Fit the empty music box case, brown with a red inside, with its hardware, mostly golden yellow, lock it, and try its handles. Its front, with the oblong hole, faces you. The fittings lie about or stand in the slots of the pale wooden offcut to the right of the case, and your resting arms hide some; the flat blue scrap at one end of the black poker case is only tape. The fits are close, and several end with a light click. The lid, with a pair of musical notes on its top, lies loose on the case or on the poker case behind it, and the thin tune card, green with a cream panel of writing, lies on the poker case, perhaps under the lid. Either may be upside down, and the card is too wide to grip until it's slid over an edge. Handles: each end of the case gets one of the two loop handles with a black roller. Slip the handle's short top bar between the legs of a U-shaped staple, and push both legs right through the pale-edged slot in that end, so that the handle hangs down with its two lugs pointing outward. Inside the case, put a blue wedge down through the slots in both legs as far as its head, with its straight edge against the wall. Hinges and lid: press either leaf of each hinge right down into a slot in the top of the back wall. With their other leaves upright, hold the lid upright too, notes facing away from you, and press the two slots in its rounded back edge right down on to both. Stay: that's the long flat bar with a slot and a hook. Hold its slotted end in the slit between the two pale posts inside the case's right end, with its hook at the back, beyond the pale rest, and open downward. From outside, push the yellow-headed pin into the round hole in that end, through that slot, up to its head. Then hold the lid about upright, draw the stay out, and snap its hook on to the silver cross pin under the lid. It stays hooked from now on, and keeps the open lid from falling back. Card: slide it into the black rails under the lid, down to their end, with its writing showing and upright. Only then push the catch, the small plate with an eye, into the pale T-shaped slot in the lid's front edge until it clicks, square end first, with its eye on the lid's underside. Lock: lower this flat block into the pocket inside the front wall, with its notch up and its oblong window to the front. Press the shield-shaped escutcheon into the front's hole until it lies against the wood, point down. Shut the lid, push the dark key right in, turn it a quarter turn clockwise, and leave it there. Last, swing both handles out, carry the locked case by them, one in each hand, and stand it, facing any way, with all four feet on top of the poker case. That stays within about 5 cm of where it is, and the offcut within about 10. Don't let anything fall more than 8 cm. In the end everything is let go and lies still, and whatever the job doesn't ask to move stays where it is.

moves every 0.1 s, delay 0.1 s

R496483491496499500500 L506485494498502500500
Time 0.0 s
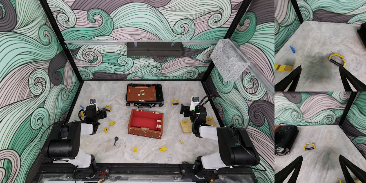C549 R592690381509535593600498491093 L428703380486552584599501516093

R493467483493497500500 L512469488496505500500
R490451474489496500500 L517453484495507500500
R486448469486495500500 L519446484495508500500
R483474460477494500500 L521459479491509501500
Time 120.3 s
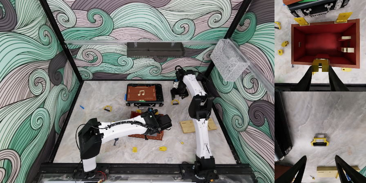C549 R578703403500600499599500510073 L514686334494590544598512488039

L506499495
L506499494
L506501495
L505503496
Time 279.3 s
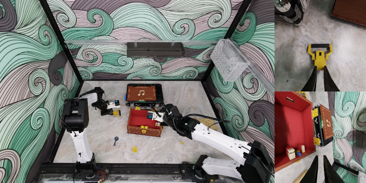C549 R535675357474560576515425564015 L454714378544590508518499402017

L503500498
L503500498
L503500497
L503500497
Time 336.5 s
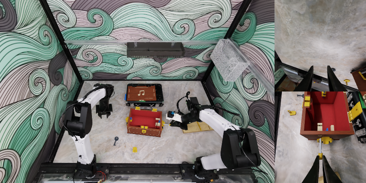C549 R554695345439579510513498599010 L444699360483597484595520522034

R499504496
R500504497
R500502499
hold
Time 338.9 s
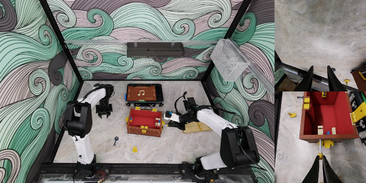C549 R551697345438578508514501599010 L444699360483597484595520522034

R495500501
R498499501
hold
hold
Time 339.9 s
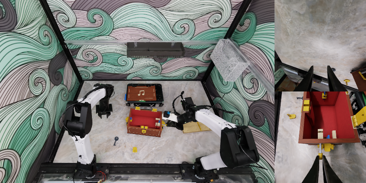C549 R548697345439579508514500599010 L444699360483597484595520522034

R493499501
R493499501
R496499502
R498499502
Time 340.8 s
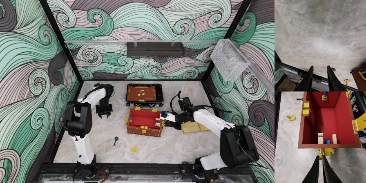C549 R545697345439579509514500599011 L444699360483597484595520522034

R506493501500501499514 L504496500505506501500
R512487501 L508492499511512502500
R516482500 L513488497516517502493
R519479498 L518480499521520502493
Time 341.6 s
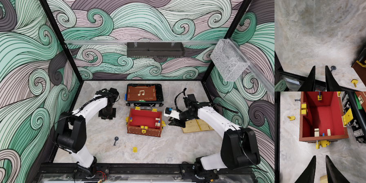C549 R552692347442581510521503598026 L453695354482598508598518502023

R528504505492515492500 L527485501518513499500
R526505505492515492500 L528485501518511498495
R528506505492516492500 L531485499518510497495
R527505505493516493500 L530486497517509498500
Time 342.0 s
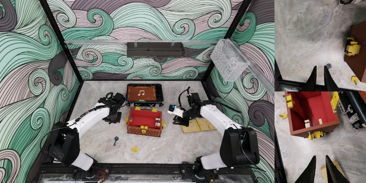C549 R560693349450586512536508593026 L462692350486596525598518489017

R528505506493516493500 L536484495518509496495
R528505506492517492500 L536483496518508495495
R527504506493516492500 L535485495518507494500
R528504506493517492500 L538484494518507493500
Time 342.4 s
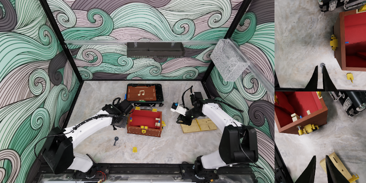C549 R567694351457589513550512586026 L473689346492592538596518477012

R529505505493517492500 L539483494518507492500
R529505505493517493500 L540484494518507492500
R529505505493517492500 L541484493518507490495
R529505505493518492500 L542484493518506489495
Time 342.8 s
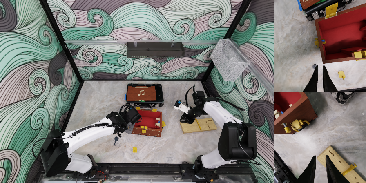C549 R574695354465593513563513576026 L485687340501587549593517467011

R528504505493517492500 L541483494518506488500
R530504505493518492500 L543484493518506487500
R532505505493518492500 L544485493518506486500
R530504504493517492500 L542485494517506486500
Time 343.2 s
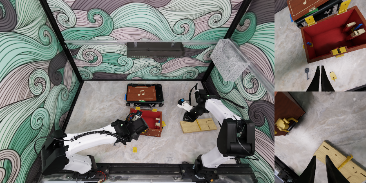C549 R581697356473596512575513564026 L497686335512580558590516459005

R531505505493518492500 L544486494517507484495
R533505505493520491500 L546489493517508483495
R529504503494517492500 L539491494514506485500
R532504503493519491500 L540493494515507484500
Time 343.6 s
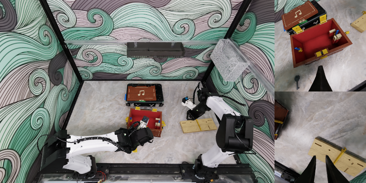C549 R589698359481598510586511550026 L508686330527571565586513451000

R533504504493520491500 L539492495516508482500
R529504503494517492500 L532492496513507484500
R529504501494516492500 L529490498512507484500
R527503500494516492500 L527487501511506484500
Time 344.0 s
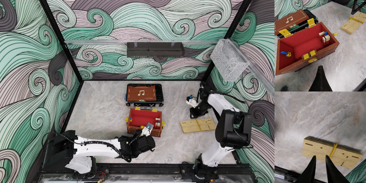C549 R596700361489599507593508535026 L515690327538562568583509445000

R528503501494515492500 L524489499511506484500
R523503500496512493500 L520490499509505487500
R519505498496510495500 L517488499508505487500
R516505497497509495500 L516487501508504488500
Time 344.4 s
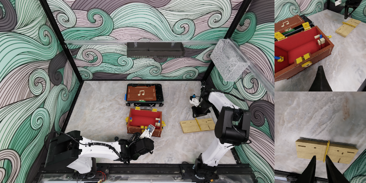C549 R601701363495600504597504523026 L519691327547555570580506441000

R516506499497508496500 L514489500507504488500
R516507499497507496500 L513491500506504489500
R516506500498507496500 L512491499506504489500
R515506500498507496500 L512491499506504489500
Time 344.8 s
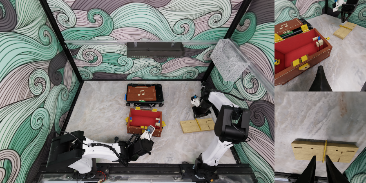C549 R604703363498600501598502517026 L521692327551549570579505439000

R514505501499506496500 L512490499505504490500
R512503502500504496500 L511488499504504491500
R511501501501503497500 L511486499503503491500
R510500501501502497500 L510487498502503492500
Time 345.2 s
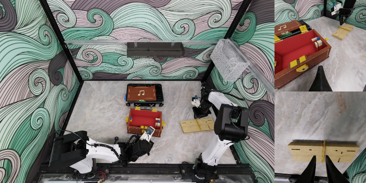C549 R605704362499600499599502514026 L522693327554545571578503438000

R510500501501502497500 L509489498502502494500
R509500501501502497500 L507491498502502495500
R508500501 L506492498502502496500
R505500500 L504494499501501496500
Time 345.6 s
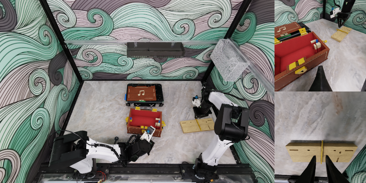C549 R606705363500600499599500512026 L523691327557543570577501437000

R502500500 L503496499
L502498499
hold
hold
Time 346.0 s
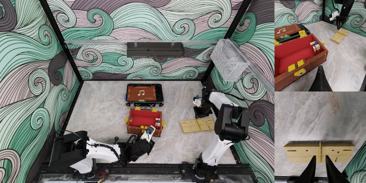C549 R607705363502600500599498512026 L524690327558540570577500436000

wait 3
R499506500
R498510500500501500500
R498513500
R498515499
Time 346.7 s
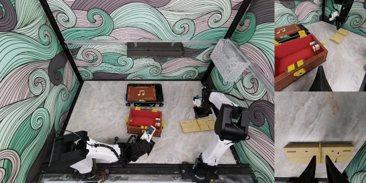C549 R607705363502600501599498511026 L524690327559540570577499436000

R499515499
R499515499
R499515498
R499514498
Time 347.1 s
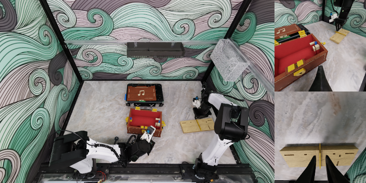C549 R607708363502600501599498510026 L524690327559540570577500436000

R499513498
R499510498
R499508498
R499506498
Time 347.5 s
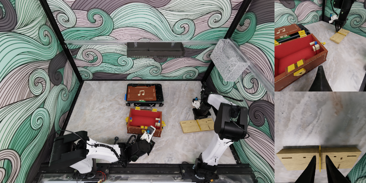C549 R607710364502600501599498510026 L524690327559540570577500436000

R499506497
R499505497
R499503498
hold
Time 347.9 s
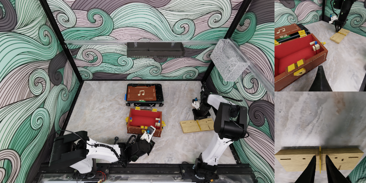C549 R607712363502600500599498510026 L524690327558541570577500436000

hold
hold
R499500500500500500474
R499500500500500500474
R499500500500500500491
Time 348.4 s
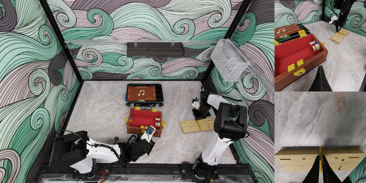C549 R607712363502600500599498510006 L524690327558541570577500436000

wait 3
R499492500
R500485499
R500478499
R500471500
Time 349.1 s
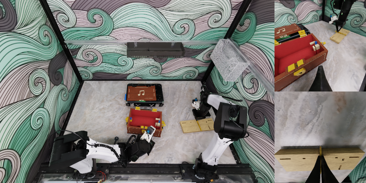C549 R607711363502600499599498510003 L524690327558541570577500436000

R500473502
R500478501
R499483500
R499485501
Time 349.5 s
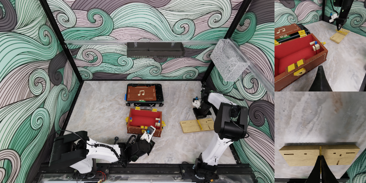C549 R607708363502600498599499510003 L524690327558541570577500436000

R500485502503500500498
R500485503503500500498
R500487504503500499498
R500491503
